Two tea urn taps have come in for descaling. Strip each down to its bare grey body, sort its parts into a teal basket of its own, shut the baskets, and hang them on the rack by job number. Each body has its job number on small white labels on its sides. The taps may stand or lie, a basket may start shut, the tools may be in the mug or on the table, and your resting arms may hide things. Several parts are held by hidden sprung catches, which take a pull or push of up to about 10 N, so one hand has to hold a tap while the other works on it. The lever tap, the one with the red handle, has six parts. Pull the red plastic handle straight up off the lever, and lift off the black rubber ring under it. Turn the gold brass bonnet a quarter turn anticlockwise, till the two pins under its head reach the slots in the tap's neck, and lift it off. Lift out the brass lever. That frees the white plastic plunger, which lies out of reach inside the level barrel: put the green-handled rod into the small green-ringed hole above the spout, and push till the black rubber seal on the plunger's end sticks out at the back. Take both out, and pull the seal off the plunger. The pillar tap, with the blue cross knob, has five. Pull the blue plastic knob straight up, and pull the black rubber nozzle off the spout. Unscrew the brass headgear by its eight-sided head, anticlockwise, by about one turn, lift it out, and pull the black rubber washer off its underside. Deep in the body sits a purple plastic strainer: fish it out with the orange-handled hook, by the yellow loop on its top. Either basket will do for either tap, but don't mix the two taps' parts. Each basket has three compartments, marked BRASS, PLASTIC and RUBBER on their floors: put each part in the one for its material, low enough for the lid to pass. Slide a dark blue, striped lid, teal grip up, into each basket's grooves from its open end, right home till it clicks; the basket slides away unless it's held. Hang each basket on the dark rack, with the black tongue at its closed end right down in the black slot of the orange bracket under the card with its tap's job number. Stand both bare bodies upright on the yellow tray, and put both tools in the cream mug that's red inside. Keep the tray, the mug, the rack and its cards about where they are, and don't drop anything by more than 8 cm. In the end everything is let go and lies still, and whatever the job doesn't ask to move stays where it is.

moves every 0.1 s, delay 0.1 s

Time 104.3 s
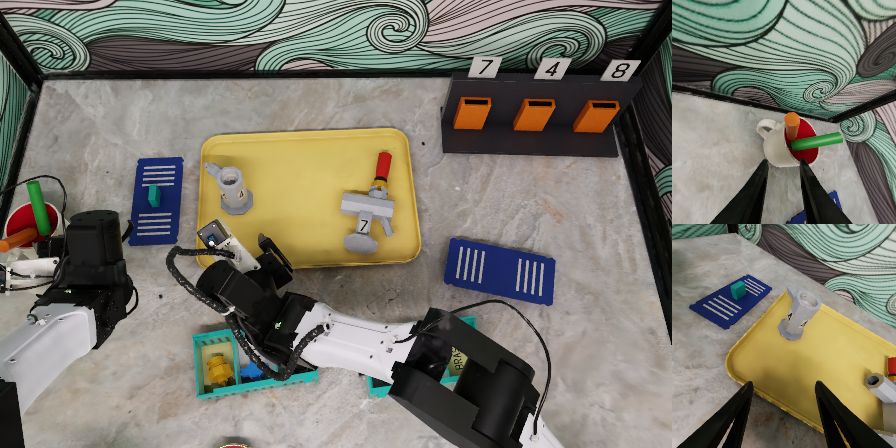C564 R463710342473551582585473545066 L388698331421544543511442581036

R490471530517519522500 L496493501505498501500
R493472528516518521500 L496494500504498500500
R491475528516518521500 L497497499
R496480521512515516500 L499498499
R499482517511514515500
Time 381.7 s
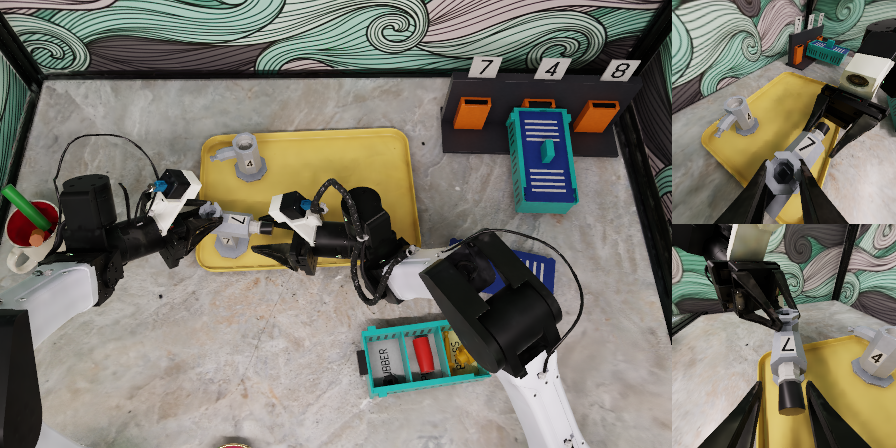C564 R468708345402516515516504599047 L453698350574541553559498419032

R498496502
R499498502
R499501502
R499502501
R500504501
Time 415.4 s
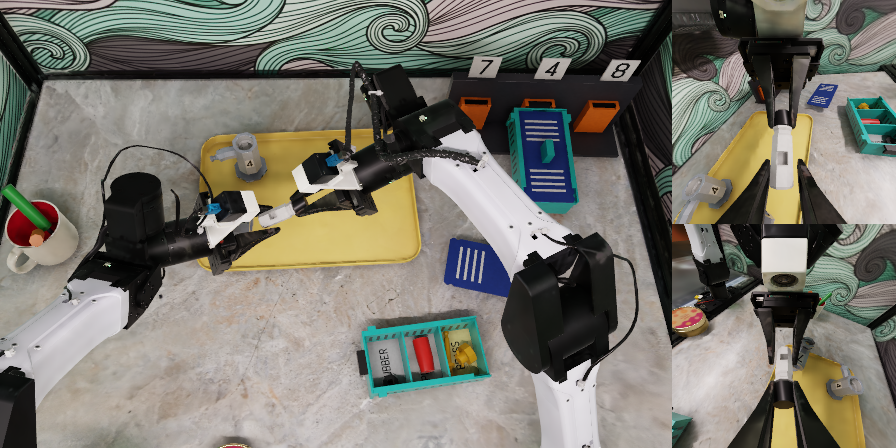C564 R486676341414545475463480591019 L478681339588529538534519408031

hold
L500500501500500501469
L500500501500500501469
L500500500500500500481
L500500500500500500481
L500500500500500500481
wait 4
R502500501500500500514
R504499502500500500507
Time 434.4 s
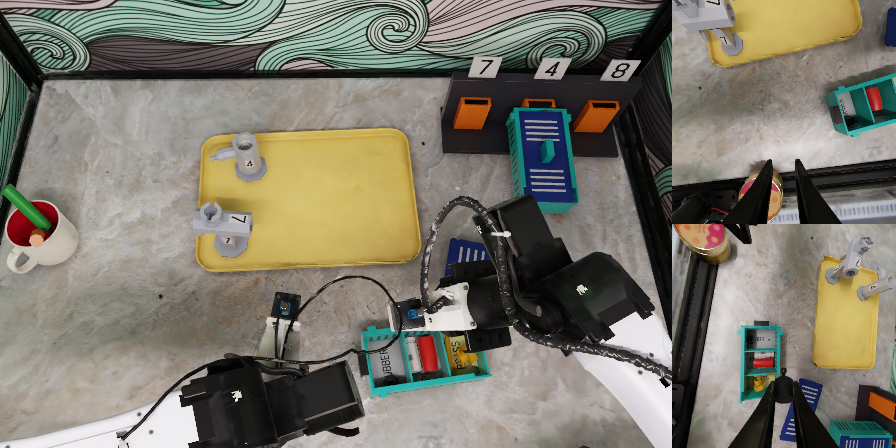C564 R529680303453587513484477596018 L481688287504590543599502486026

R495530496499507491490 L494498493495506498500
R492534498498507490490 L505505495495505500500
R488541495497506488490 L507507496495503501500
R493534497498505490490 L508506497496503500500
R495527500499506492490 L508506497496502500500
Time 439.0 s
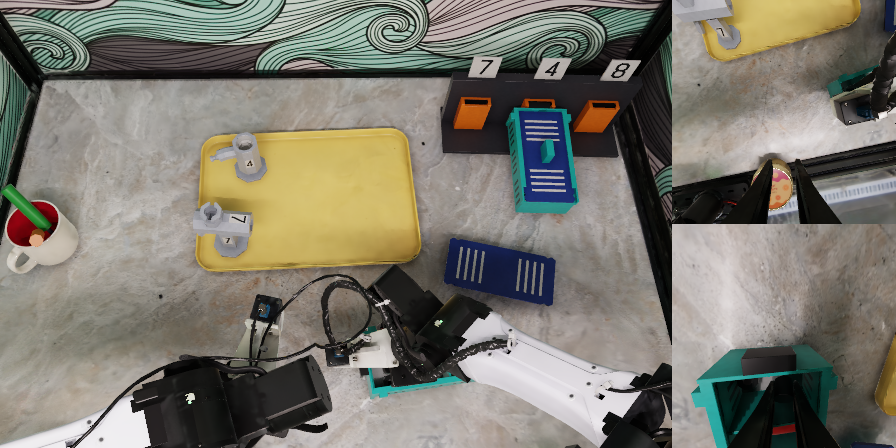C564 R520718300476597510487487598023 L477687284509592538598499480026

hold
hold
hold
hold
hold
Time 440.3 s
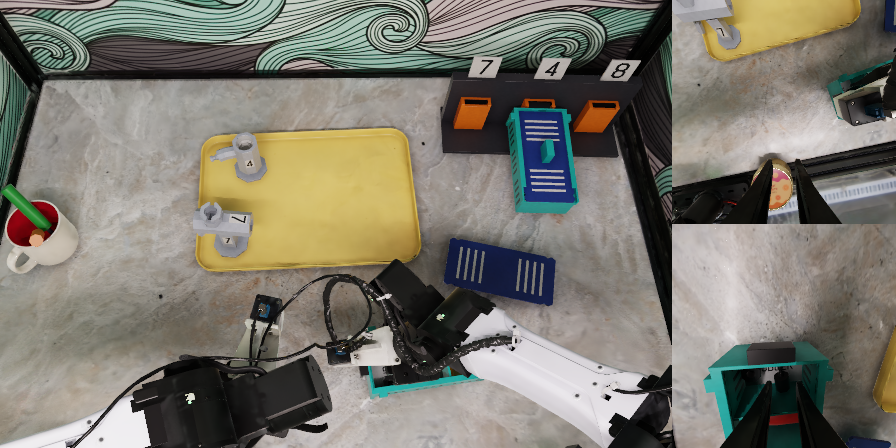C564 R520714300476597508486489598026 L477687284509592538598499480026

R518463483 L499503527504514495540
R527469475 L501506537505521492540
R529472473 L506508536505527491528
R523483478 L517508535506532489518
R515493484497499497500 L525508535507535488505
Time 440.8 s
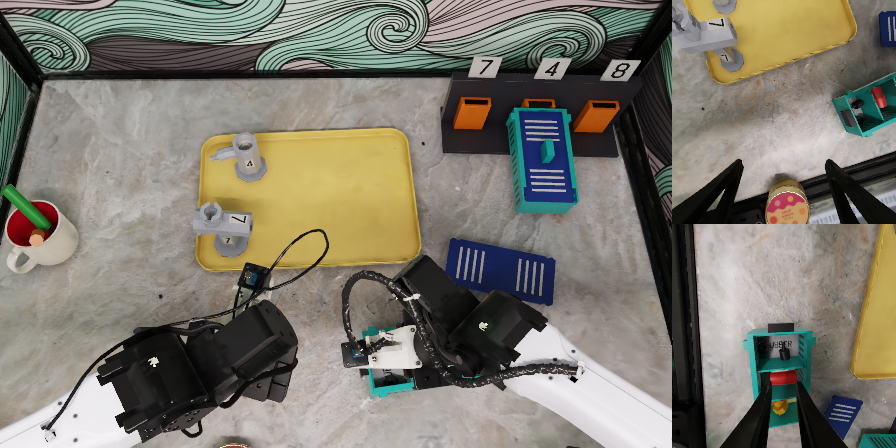C564 R525700296473596511487485598026 L473688297517590540595496470090

R509499490497499497500 L531507534508536487500
R506500493 L535506534508536486500
R504499495 L539507533509536486500
R503499496 L540506532509535485500
R502499497 L542504531510535484500
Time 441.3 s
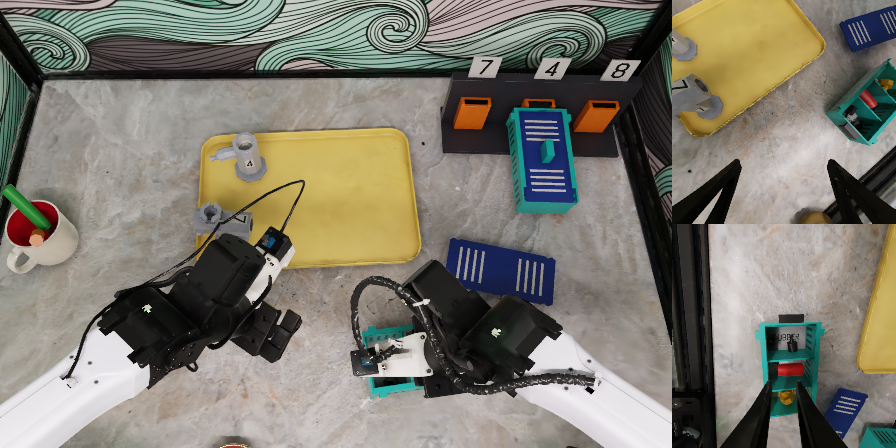C564 R527700293475596509486488598026 L478693312538586535580489441093

R501498498 L543501530510534483500
R501498499 L546495531512534482500
R500498500 L548490532513533481500
R499498500 L549489530514533481500
L548491527513533481500
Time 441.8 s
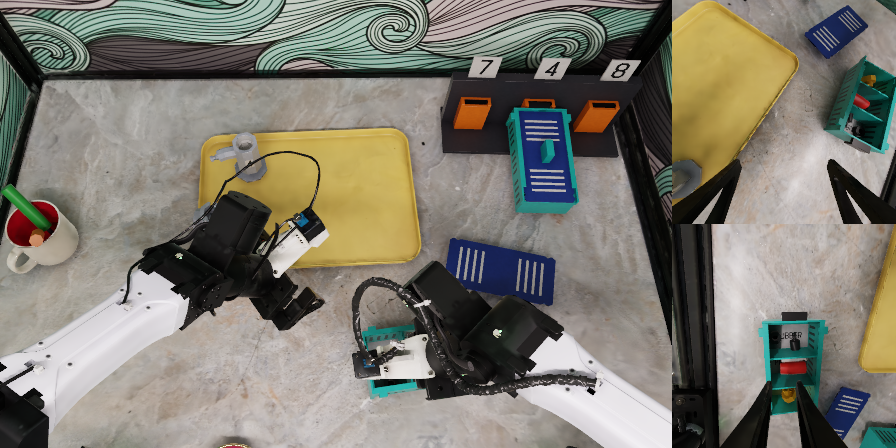C564 R528700292476597508486488598026 L489700325557579523555484418093

L548493523512533481500
L547494521511532481500
L547494518511532481500
L546494515510532481500
L545495511510531482500
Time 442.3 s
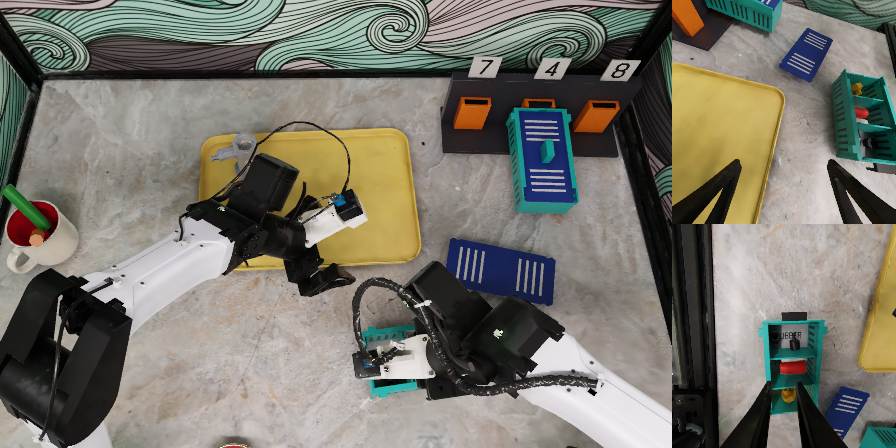C564 R528699292476597508486488598026 L504704336573568507522487403093

L544496507509531482500
L544498502507531483500
L544500500506531484500
L547502493503524487500
L548503488500517490500
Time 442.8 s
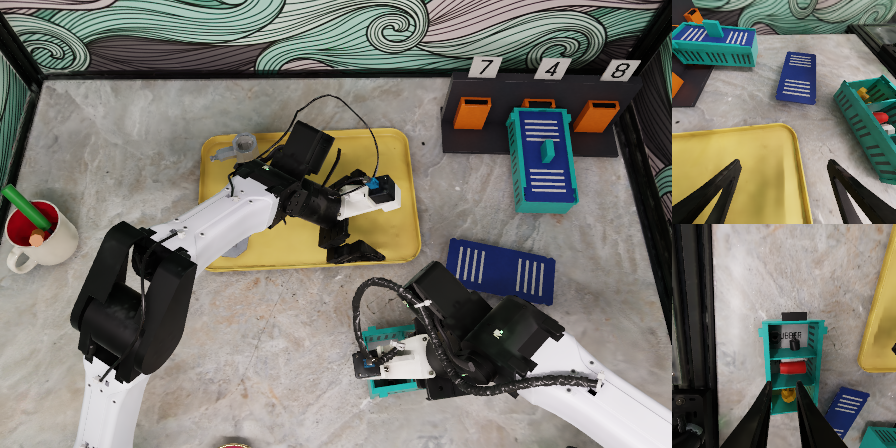C564 R528699292476597508486488598026 L520706347581558491491497400093

L548503486498511492500
L535499488497508493500
L535500489497505494500
L537501490496503495500
L543502491497503495500
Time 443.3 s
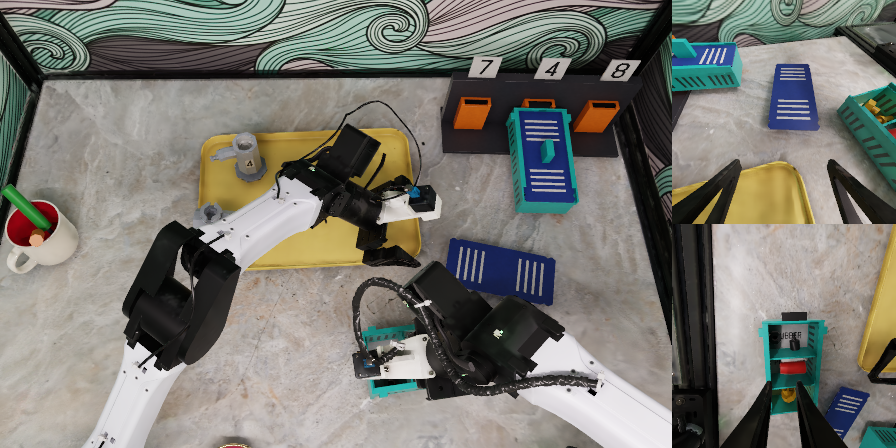C564 R528699292476597508486488598026 L535709345581556484481499402093

L537503490498503495500
L531503488498502496500
L525501490498501496500
L524499492499501495500
L523498492500502495500
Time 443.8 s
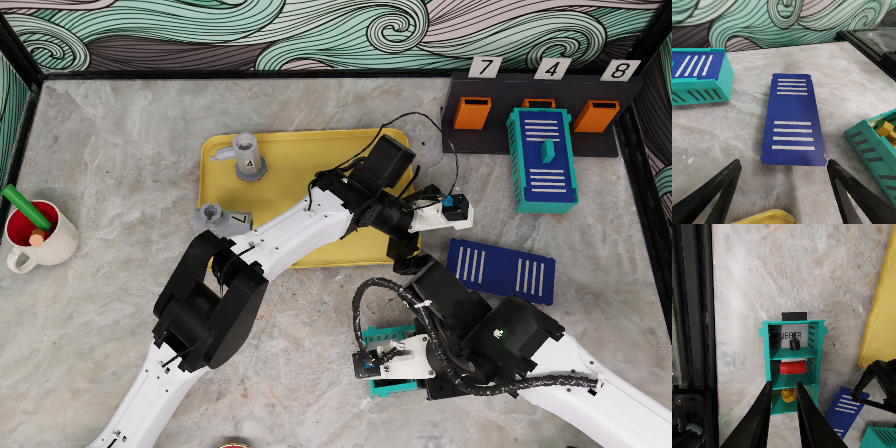C564 R528699292476597508486488598026 L547712342581555482481497402093

L521498492500502495500
L519498493500502495500
L517498494499502496500
L516498494500502496500
L515498493500503496500
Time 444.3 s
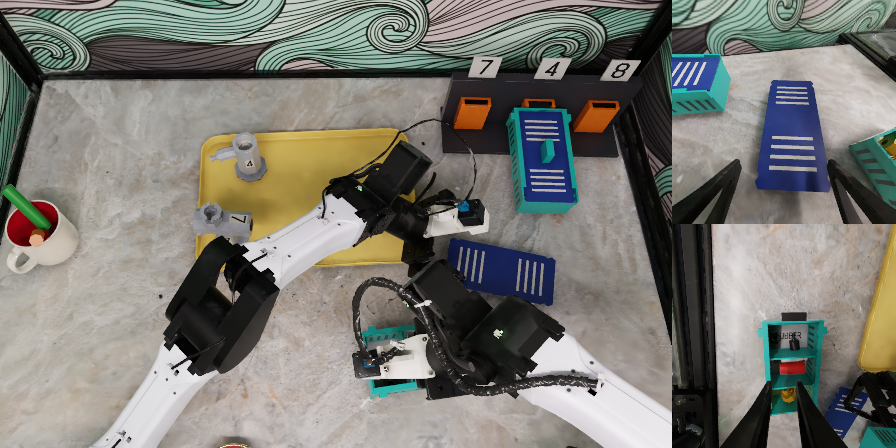C564 R528699293476597508486488598026 L552712340582555483481498402093

L514499491499503496500
L512499492499503496500
L509499494499503496500
L508498495499503496500
L507497496499503495500
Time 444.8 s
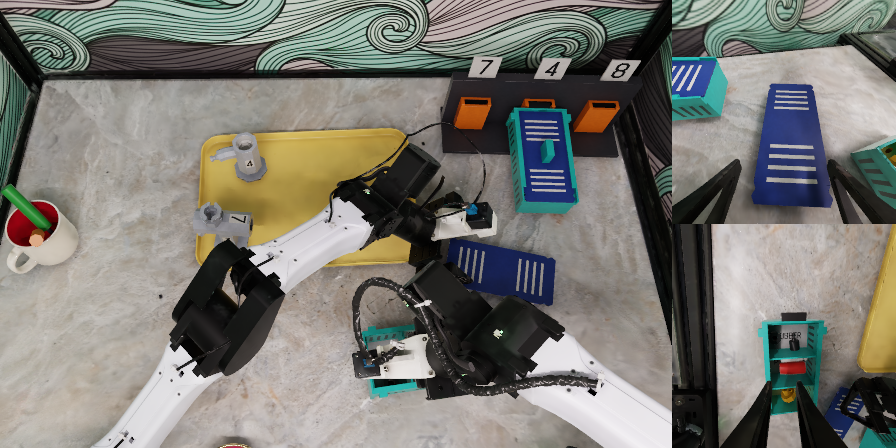C564 R528699293476597508486488598026 L554712339582555483481498402093

L506498495499503496500
L506498495499503496500
L506498495499503496500
L505498495499503496500
L504496495499502497500
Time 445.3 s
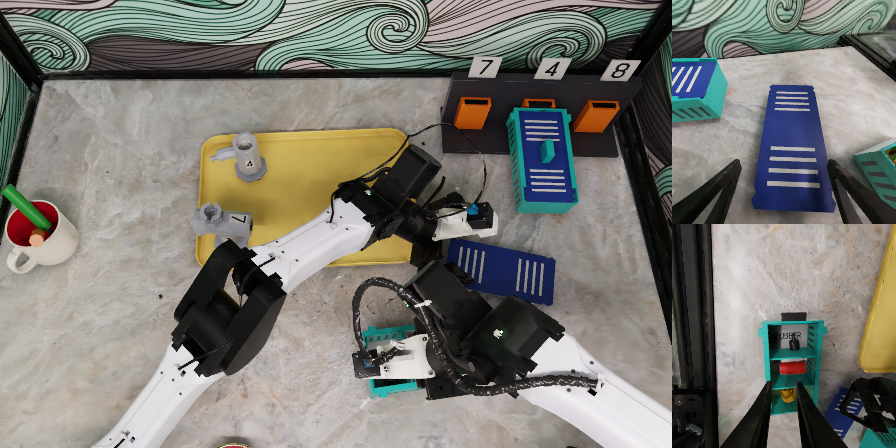C564 R528699293476597508486488598026 L555713339582554482481498402093

L502495497
L500497498
hold
hold
hold
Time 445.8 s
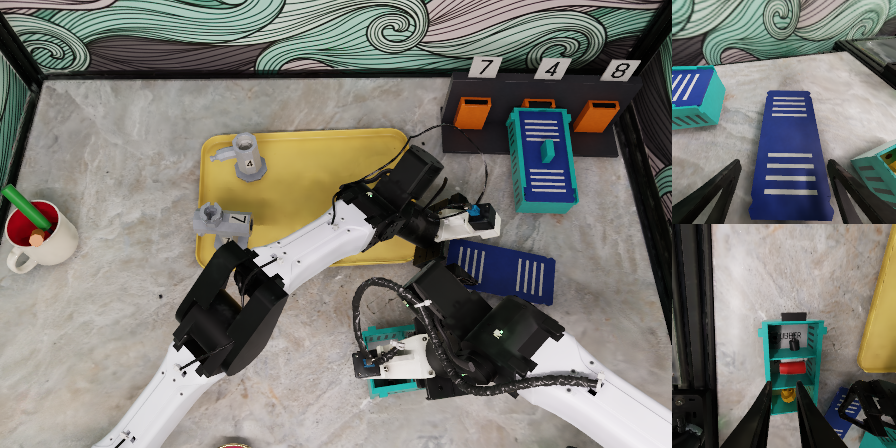C564 R528699293476597508486488598026 L556712338583552481479498402093

hold
L501503498500500500500
L504505496
L506505496501501499500
L506504496
L506506496
L505509497
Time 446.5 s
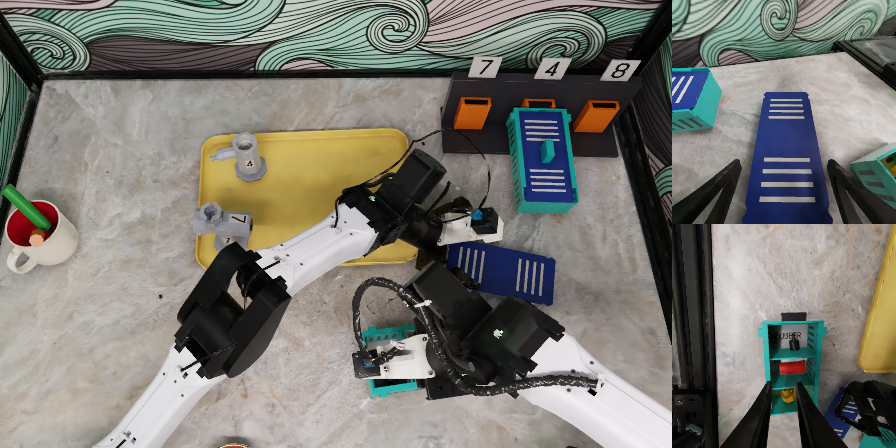C564 R528699293476597508486488598026 L558712337584551480478498402093

L505511497500500499500
L506514496
L504514497
L502512499
L501511500
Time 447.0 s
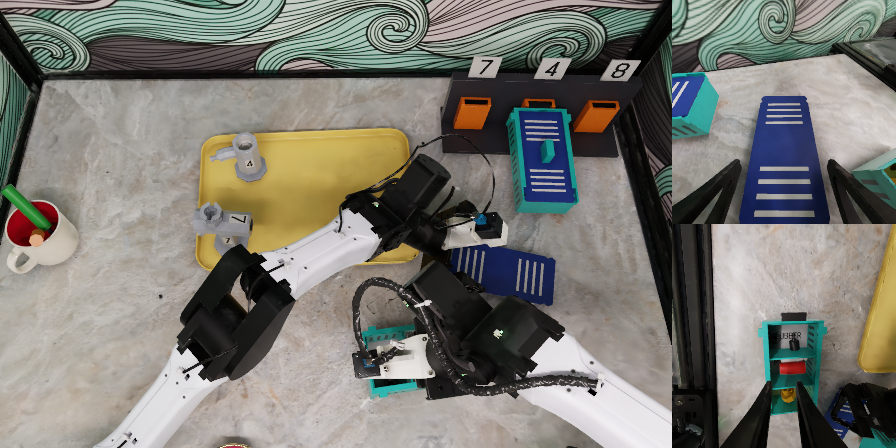C564 R528699293476597508486488598026 L560713336585549480477500403093

L500511500
L499512500
L499512500
L499511500
L499508500
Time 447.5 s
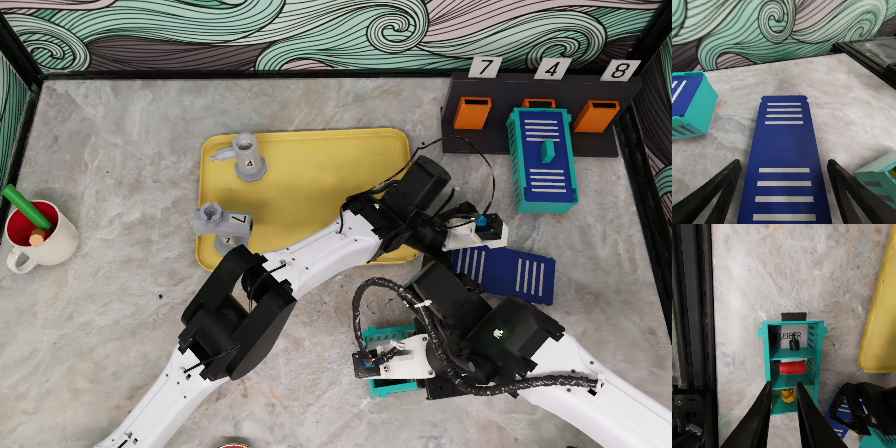C564 R528699293476597508486488598026 L560714335585549480477499403093

L499503501
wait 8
L500502501
L501505501
L501507501
L501510502
L501513502
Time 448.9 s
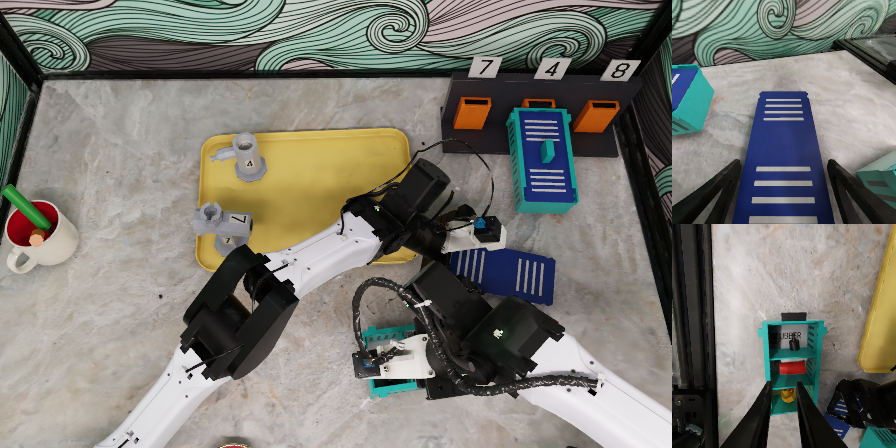C564 R528699293476597508486488598026 L560716335584550480477499403093

L500514501
L501510502
L501505502
L501503501
L501502501
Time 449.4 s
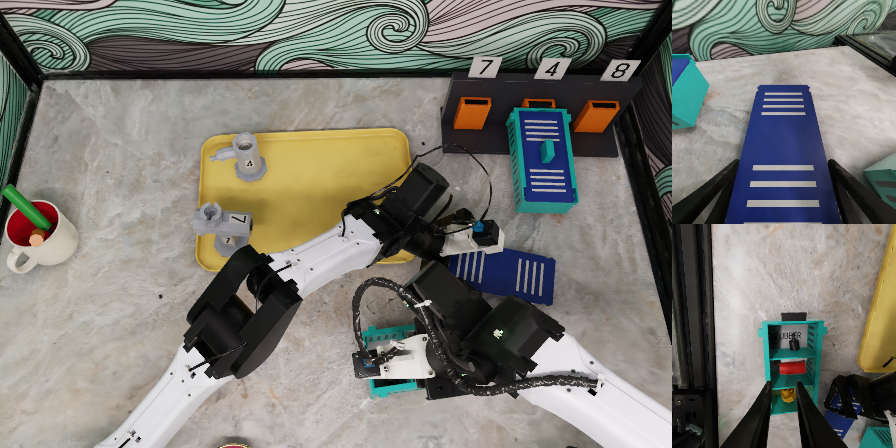C564 R528699293476597508486488598026 L560719335584550480478498403093

L501502502
L500503501
L500502501
hold
hold
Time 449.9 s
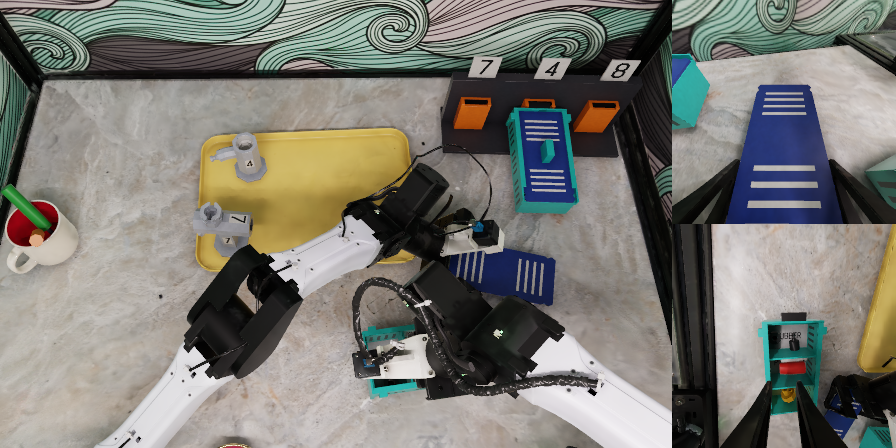C564 R528699293475597508486488598026 L560719336584550480478499403093

hold
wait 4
L500500500500501500460
L500500500500501500460
L500500500500501500460
L500500500500501500460
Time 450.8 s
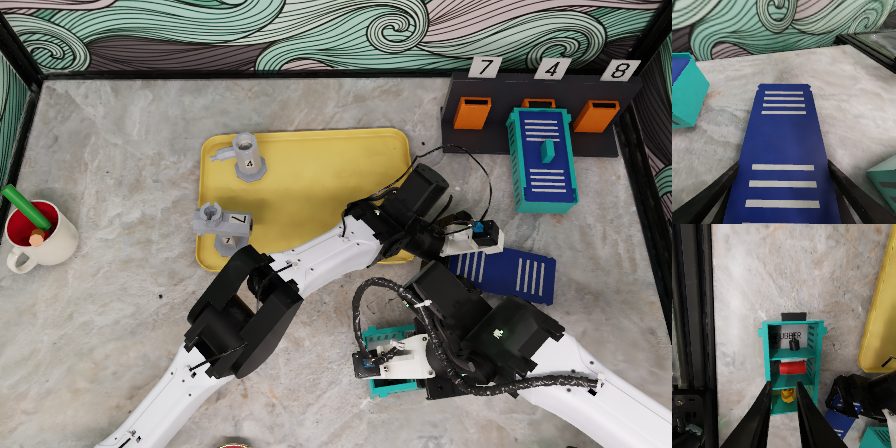C564 R528699293475597508486488598026 L560720336584550480478499403084

L500500500500501500460
hold
hold
hold
hold
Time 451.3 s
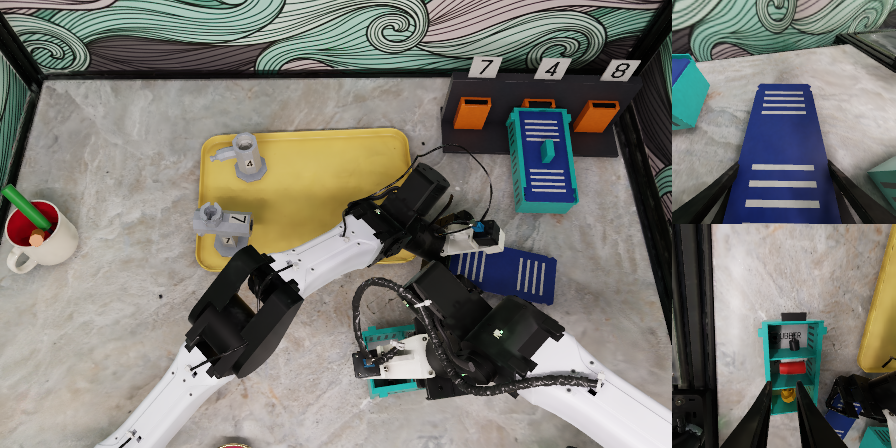C564 R528699293475597508486488598026 L560720336584550480477499403084

L500486499
L500472499
L499460499498499500490
L499450500498498499490
L498447501492495499490
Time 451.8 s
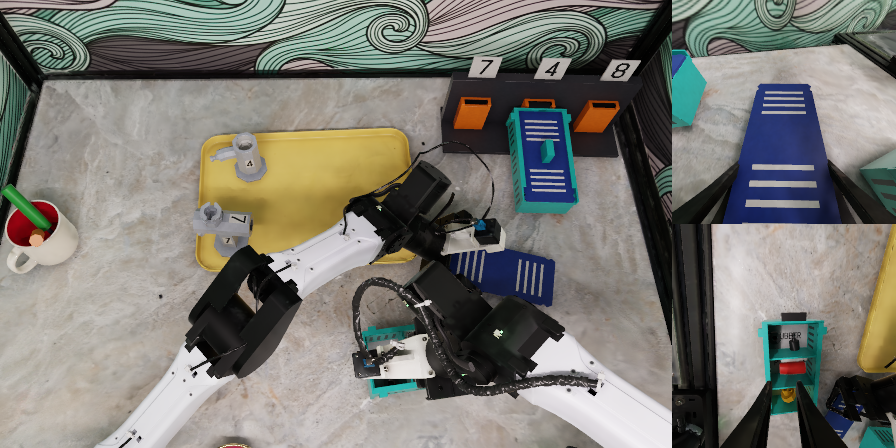C564 R528699293475597508486488598026 L559719335582552478477495403084

L498441502486492498490
L497438502482490498490
L496438502480490498490
L493439503478489498490
L492441503478489498490
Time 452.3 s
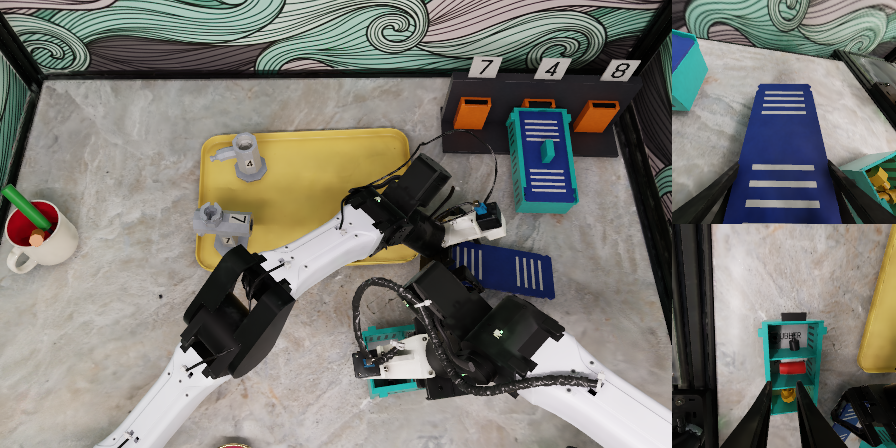C564 R528699293475597508486488598026 L557714334581553475488473404084

L490443501477489498490
L490445499477489498490
L488449497476489499490
L487453497475489499490
L487455498475489499490
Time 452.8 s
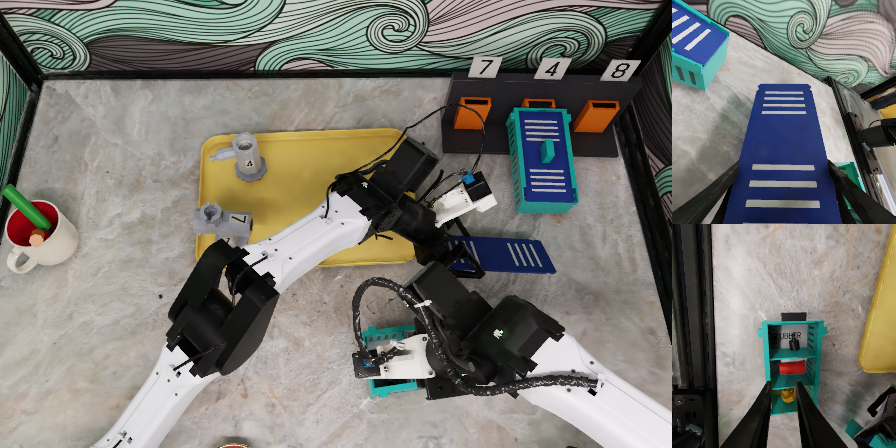C564 R528699293475597508486488598026 L553706335583549473504446416084

L486455498476489499490
L487454499477489498490
L487452499478489498490
L487452499478490498490
L487453499478490498490
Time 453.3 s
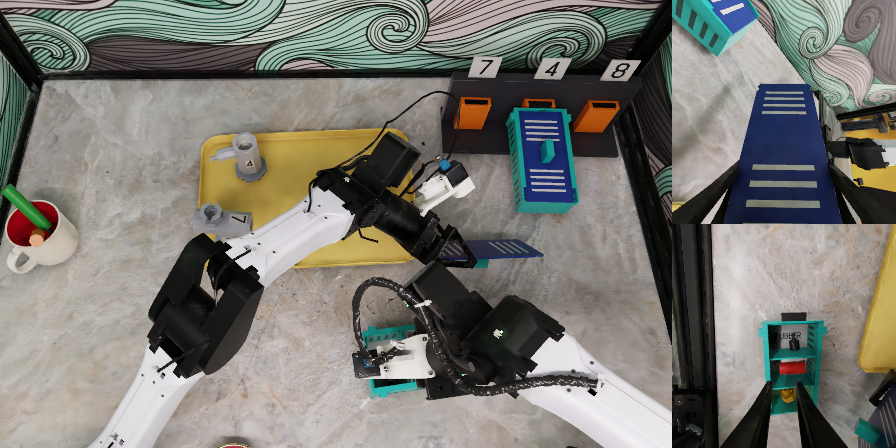C564 R528699293475597508486488598026 L548702335584545471520423440084

R509497505504500507510 L486455499478490498490
R518494509509500513510 L485457498478489498490
R525492512512499518505 L485457498478489498490
R523492512513496520500 L485456498478489498490
R516491515513493521500 L486456499478490497490
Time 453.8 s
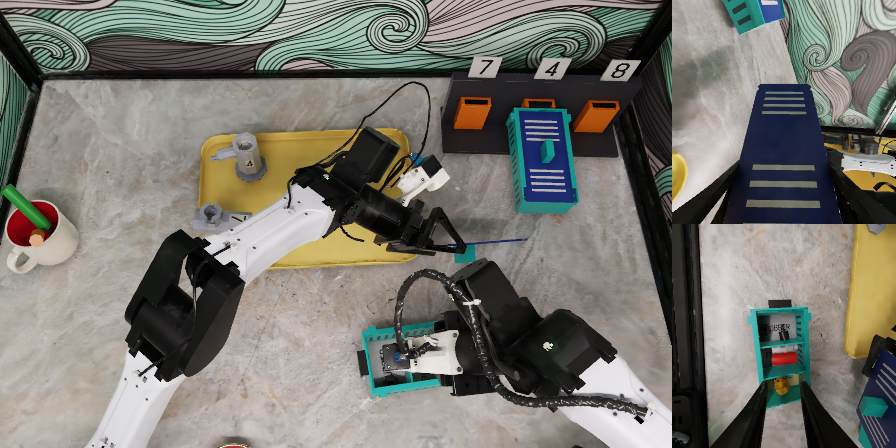C564 R535696296464591519494477597035 L541698334587541471532410470084

R512491516514492521500 L486457499478490497490
R508488518515491522500 L485459499478490498490
R505485519516490522500 L484460498478490498490
R502483520517490523500 L484460498478490498490
R500481521517490523500 L484460498478490498490
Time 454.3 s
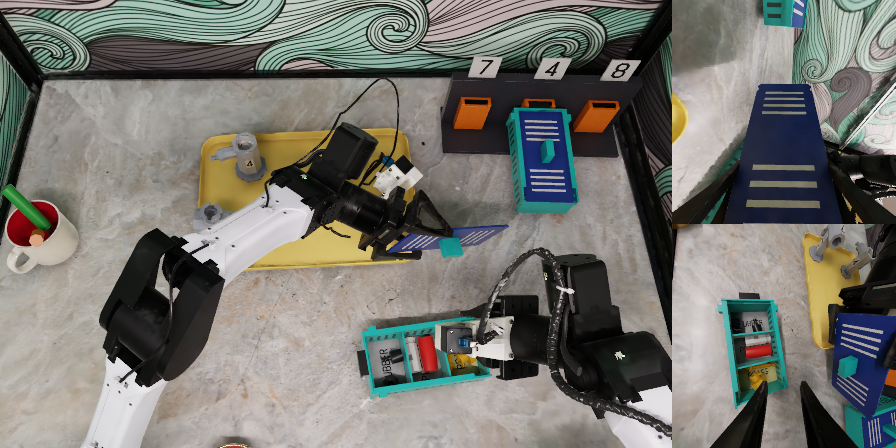C564 R544692305444575534503460592035 L536693335589536472538408504084

R498480521517490524500 L484461498479490499490
R496478523518490524500 L484462498479490499490
R493478523518491525500 L483463497478490499490
R491477523518492525500 L483464497478490499490
R491481516514493519500 L488466497485493498490
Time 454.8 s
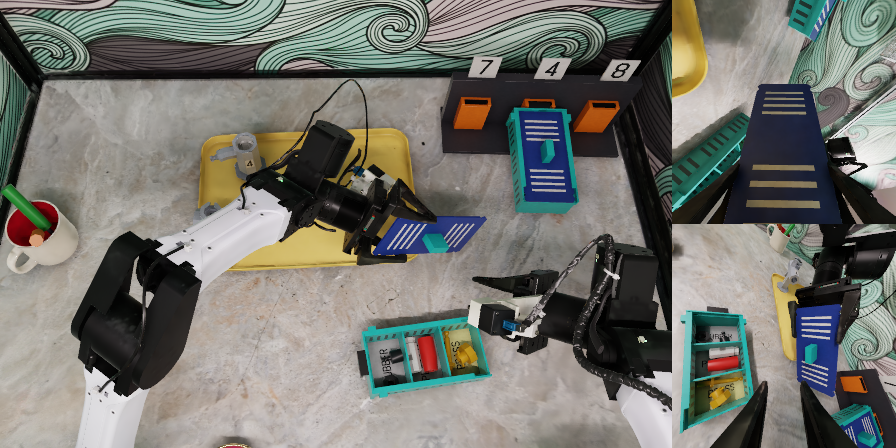C564 R546686315425550544512445583035 L529689335591532476540416537084

R489481515513494518500 L489467497486494497490
R488481514511495517500 L490468496487494497490
R489485513510496517500 L489470495487494498490
R491488509507497513500 L491471496492496497490
R491489507507498511500 L492470497494497497490
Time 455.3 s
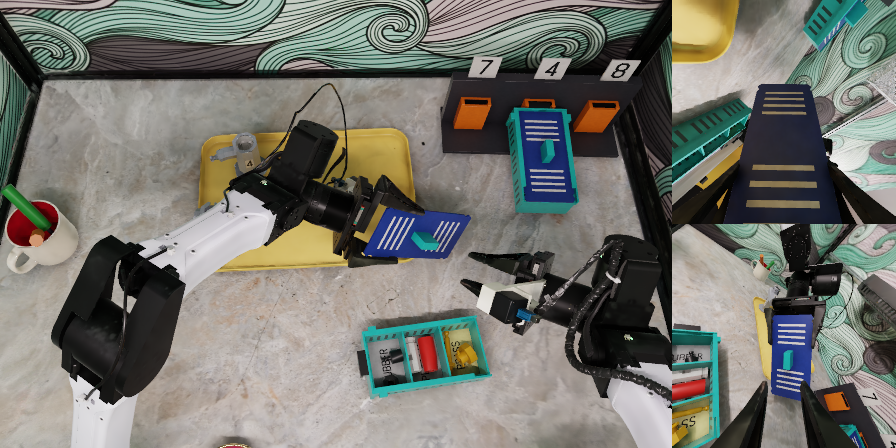C564 R544681321417528547521437575035 L526687335593530478537427558084

R490489505506497510500 L492472496495497497490
R488493504505497509500 L492473496494497497490
R489494504504497509500 L492474495495497497490
R490494503505498508500 L492474496495497497490
R491494503505498508500 L492473496495498497490
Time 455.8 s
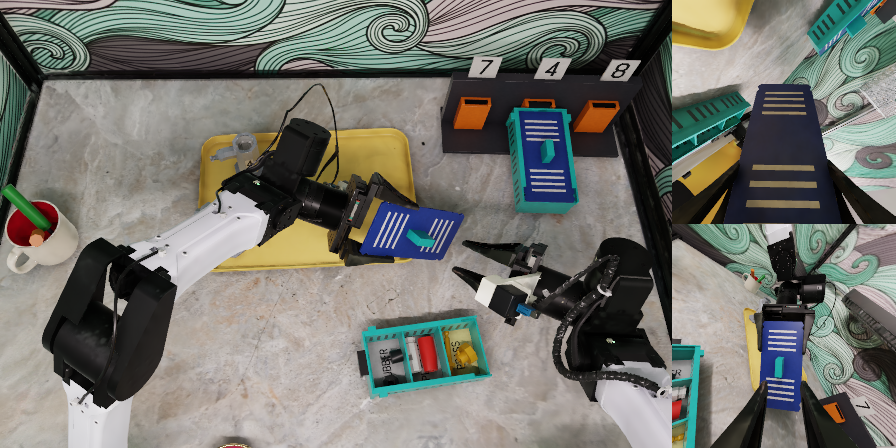C564 R541678324414516548527435571035 L524685335593530480535434566084

R492495502504498507500 L493473496497498497490
R494496500503499505500 L494474496499499496490
R496497498502499503500 L495476495500500496490
R497500497 L496477495501500496490
R498502498 L496478495502500496490
